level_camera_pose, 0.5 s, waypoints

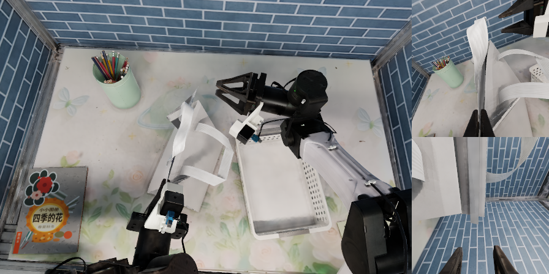R 41 530 313, -97 -1 24, 1 -100 0, 35. L -78 533 89, 8 29 95, 93 32 -18, 3. Camera 796, 1 94 34, 100 -1 0
R510633328403499524501400500035 L480633272508529595593532482003

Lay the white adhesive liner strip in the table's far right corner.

R510633328403499524501400500036 L482634271511531595592532479000
